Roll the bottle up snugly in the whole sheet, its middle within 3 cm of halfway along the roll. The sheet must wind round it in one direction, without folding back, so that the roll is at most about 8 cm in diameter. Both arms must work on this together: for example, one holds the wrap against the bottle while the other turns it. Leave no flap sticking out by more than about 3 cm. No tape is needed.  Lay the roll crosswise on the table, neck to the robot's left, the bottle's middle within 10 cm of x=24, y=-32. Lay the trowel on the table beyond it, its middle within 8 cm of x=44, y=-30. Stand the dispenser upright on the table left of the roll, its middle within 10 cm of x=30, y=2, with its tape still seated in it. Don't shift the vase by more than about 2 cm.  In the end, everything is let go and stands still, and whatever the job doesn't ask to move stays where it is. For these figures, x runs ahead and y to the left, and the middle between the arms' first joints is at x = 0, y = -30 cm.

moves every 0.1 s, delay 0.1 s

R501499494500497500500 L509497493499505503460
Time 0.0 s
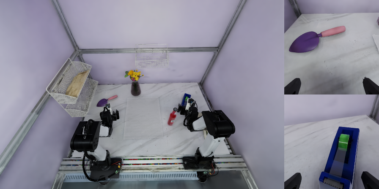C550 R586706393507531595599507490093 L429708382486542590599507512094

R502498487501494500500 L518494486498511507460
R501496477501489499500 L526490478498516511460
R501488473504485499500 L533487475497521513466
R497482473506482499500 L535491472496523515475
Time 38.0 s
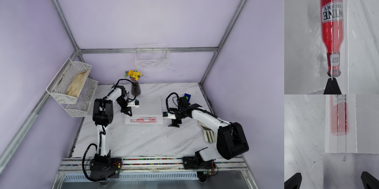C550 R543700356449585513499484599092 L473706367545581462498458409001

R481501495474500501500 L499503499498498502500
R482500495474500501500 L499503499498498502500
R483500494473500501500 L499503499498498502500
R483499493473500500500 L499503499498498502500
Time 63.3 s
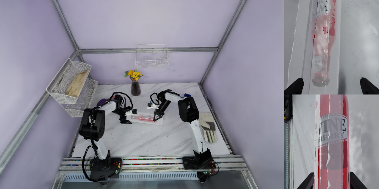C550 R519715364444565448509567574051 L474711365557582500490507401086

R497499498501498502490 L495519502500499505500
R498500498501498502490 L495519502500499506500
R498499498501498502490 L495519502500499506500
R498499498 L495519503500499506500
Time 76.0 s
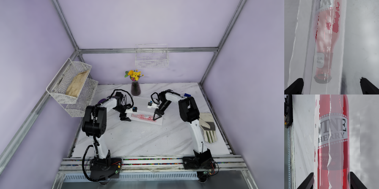C550 R518715365441563450513569571051 L473711371552585500486508401086

R507495480505487504490 L505469490499498499500
R509496477505487503490 L508469486500496498500
R509496476503487503490 L512474484502494498500
R510497474502487502490 L514481482502494498500
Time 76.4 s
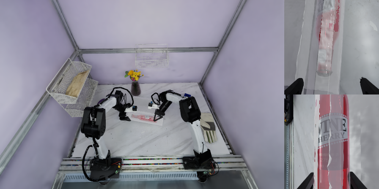C550 R519715363441564450510567574051 L472706368551586498488505401086

R510497474501487501490 L515489481502493497500
R508496477502489502490 L514496477498494498500
R507495485501493501490 L512502469493495499500
R506495488500495500490 L510502469492496499500
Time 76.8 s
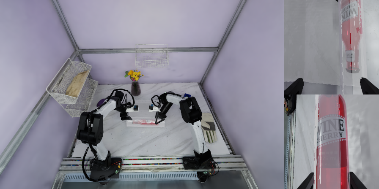C550 R522715357446564446502566575051 L475702368552585510495515401086

R505495490500497500490 L508502469491496499500
R506496490499497499490 L507502469491496499500
R506496490 L507502469491497499500
R505496491 L507503469491498499500
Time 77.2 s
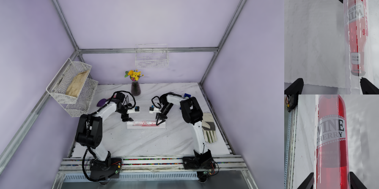C550 R523715355446564445499565576051 L477702366552585513500515401086

R506496490498498498490 L506503469491498499500
R505496492498499498490 L505503471491499499500
R504496493498499498490 L504502472491500499500
R504496494498499498490 L503502474491501500500
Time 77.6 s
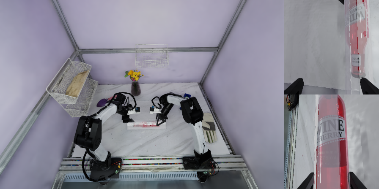C550 R523715354446564445498565576051 L478702365552584514502515401086

R504496494498499498490 L503503474491501500500
R504496495498499498490 L503503473491501500500
R504497495498499498490 L503502473491501500500
R504496495498500498490 L502502476491501500500
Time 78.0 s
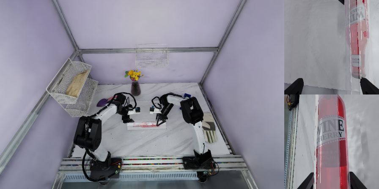C550 R523715353447564444498565576051 L478702364552585514503514401086

R503496495498500498490 L501502482492501500500
R503497496498500498490 L500503487494501499500
R503497497498500498490 L501502491496501499500
R502497497 L502501495
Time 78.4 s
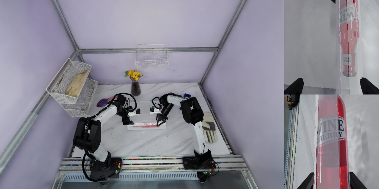C550 R524715353447564444497565576051 L478703359551586509502509400086

R502497497 L502499498
R502497498 L502499500
R501497498
R501497498
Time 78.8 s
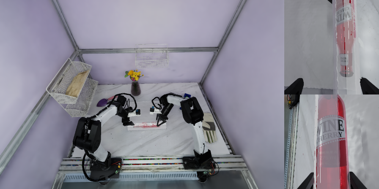C550 R524715353447564444497565576051 L479703358552585507502507400086

R501497499
R501497499
R500497499
R500497500
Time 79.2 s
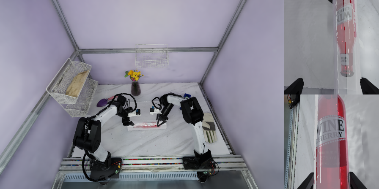C550 R524715352448564443498566575051 L479703358552585507502507400086

R500497500
R500498500
R499498501
R499498501
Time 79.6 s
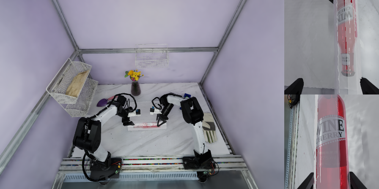C550 R524715352448564443498566575051 L479703358552585507502507400086

R499498501
R499498501
R499498501 L501500498504498500460
R499498501 L502500496508497500460
R499498501 L502500495511497501460
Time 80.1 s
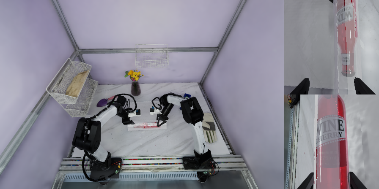C550 R524715352448564443498566575051 L479703357552585508502509400057

R499498502 L501499500514497502467
R499498502 L499501505512497502476
R498498502 L497503506509497502492
R498499502 L496503509506497502500
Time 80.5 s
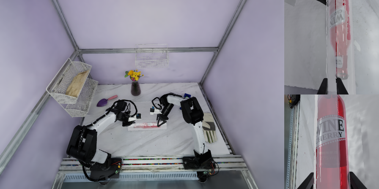C550 R525715352449564442498566575051 L480703353553583517502519402014

R498499502 L497503509504497502500
R499499502 L497505509503498502500
R499499502 L497508508502498502500
L497509507501498503500
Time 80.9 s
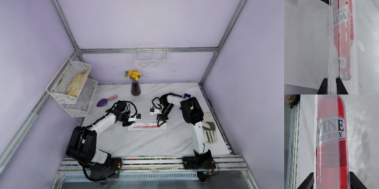C550 R525715352449564442498566575051 L480704354553582520503522402014

L496511507501498503500
L496513507500498503500
L496514506500498503500
L496514507500498503500
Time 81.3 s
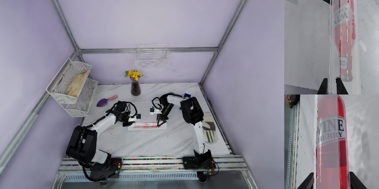C550 R525715352449564442499566575051 L480705355554582521503523403014

L496513507500498503500
L496511507500498503500
L496510506500498503500
L495508505500498503500
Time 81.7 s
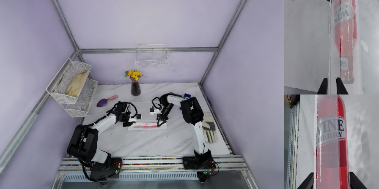C550 R525715352449564442499566575051 L481706356554582521503523403014

L495508505499498503500
L495508504499498503500
L495508504499498503500
L496507503499498503500
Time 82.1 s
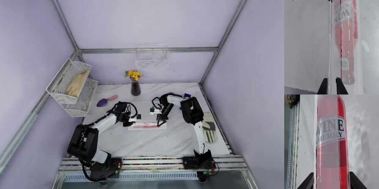C550 R525715352449564442499566575051 L481707356553582521503523403014

L496505502
L497504500
L498502499
L499502498
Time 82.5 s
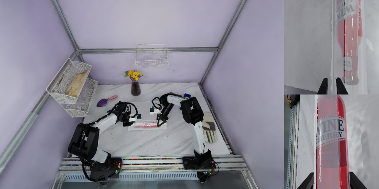C550 R525715352449564442499566575051 L480708357552583522503524403014

L499501498
L499501498
L499501498
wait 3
L500500499500500500486
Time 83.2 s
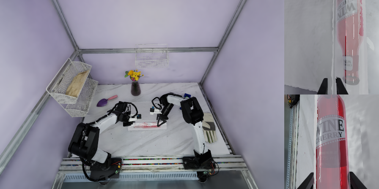C550 R525715352449564443499566575051 L480708357551583522504524403014

L500500499500500500486
hold
hold
hold
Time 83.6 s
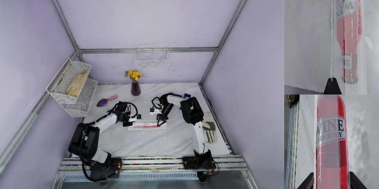C550 R524715352449564443498566575051 L480708357551584522503523403001

hold
L501501497499500499500
L500502494497501499500
L500500491491501499500
L500498487485501499500
L500493488479501498500
L500489487476501498500
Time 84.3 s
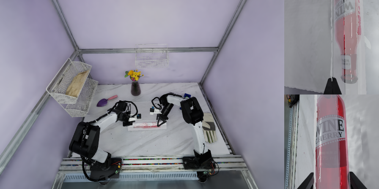C550 R524715352449564443498566575051 L479708357550585517503518402001

L500486487473500497500
R499501501 L500484486472499496500
R499502502 L500483486471498495500
R499503503 L500481485470497495500
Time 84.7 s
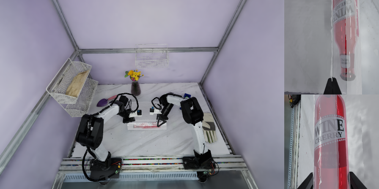C550 R524714351450564442498567574051 L480706357548588499500499400001

R500503503 L501480484469496494500
R500503504 L501479482467495493500
R501504504 L501479481467494493500
R501504504 L501479481466493492500
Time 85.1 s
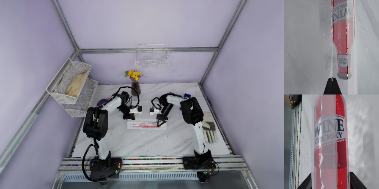C550 R524714351449563441499568574051 L480704359546587482498480402001

R501504504 L501479482467492493500
R501504504 L501479483468492493500
R501504503 L501481485474491493500
R501504503 L501482487479491493500
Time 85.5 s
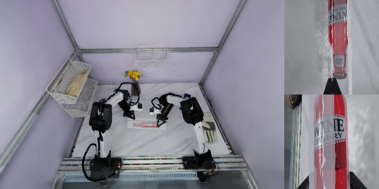C550 R524714351449563441499568574051 L480704359547581466499462408001

R501504503 L501484489483492494500
R501504503 L501484490485493495500
R501503502 L501485490487493495500
R501503502 L501485490489493495500
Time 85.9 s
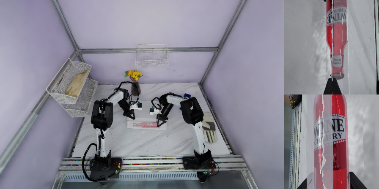C550 R524714351449563441499567574051 L480703359548578461500455411001

R501503502 L501485490489493495500
R501503502 L501485490489493495500
R501503502 L501485490489493495500
R501503501 L501486490490494496500
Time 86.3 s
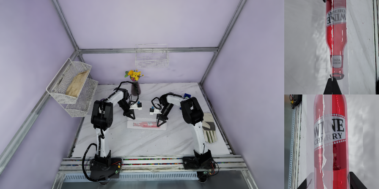C550 R524714351449563442498567574051 L480703359550577461500454411001

R501503501 L501488490491495497500
R502504501 L501490490492497498500
R502504501500501497490 L501492490493498499500
R502504500499501496490 L501493491495499499500
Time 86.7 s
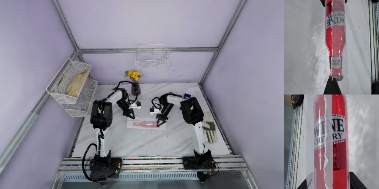C550 R523713351448562442495566575051 L480701359553574460503451413001

R503505500499502496490 L502495492496500499500
R503505500498502495490 L501496492497501499500
R503505500498502495490 L501497493497502499500
R503505500498502495490 L501497493498502499500
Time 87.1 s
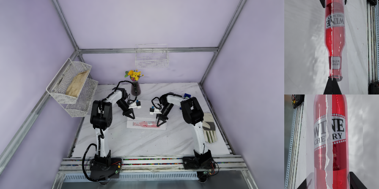C550 R523713351447562442494565576051 L480700359554574459505449414001

R503505500498502495490 L501497493498502499500
R503505500498502495490 L501497493
R503505500498502495490 L501497493
R503505500498503494490 L501497494
R503505500498503494490 L501498494
R503505500498503494490 L501498494
R503505500498503494490 L501498494
R503505500497503494490 L500498494
R503505500497502494490 L499498495
R503505500497502494490 L499498495
R503505500497503494490 L499498495
R503505500497503494490 L499498494
R503505500497502494490 L499498495
R503505500497502494490 L499498495
R505506501499501495490 L500503496
R507507502501499495490 L500508498
R506508504504500495490 L500513497
R504509506507501495490 L500517496497501500500
R503510507513501496490 L500518494496501500500
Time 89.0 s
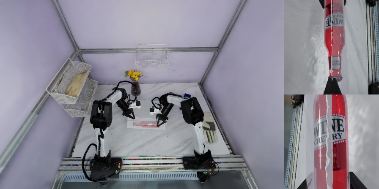C550 R523713351448563443494564576051 L480701358555572459504448414001

R502509509517501497490 L499519493494501502500
R500509510522501499490 L497518491493501503500
R498508511524501500490 L496517490492501504500
R497507511525501501490 L495516489492501505500
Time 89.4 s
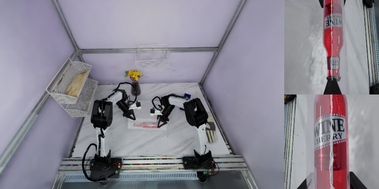C550 R525714350449571451498556583051 L481703357558569456501446416001

R496506511525500501490 L495516490492502506500
R496505510525500501490 L494515490493502506500
R496504510525500501490 L494514491493502506500
R496504510523499501490 L494514493496503506500
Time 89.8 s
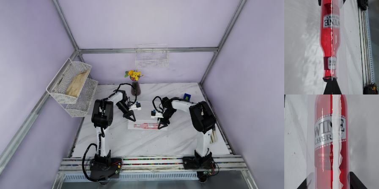C550 R525714348448578465499540592051 L481703354559565452502439421001

R497503509520498500490 L494514495497503506500
R496503508516498499490 L493514496498504506500
R497503504512497499490 L493514495498504506500
R497503501510497499490 L493514495499504507500
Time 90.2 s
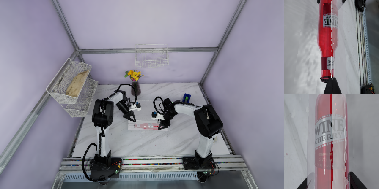C550 R526714348446581476500528596051 L482703353560563450502437423001

R498502499508496498490 L493514496499504507500
R498503500507496498490 L493514496500504507500
R498503500506496498490 L493514497500504507500
R497502500505496498490 L493513497500504507500
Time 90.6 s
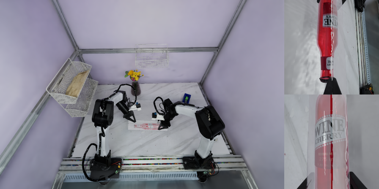C550 R526714348446581479500525597051 L482703353560562449502436423001

R497503500505496498490 L493513497500504507500
R497502500505496498490 L493512498501504507500
R497502500505496498490 L493511498501504506500
R497502501505497498490 L493510499502504506500
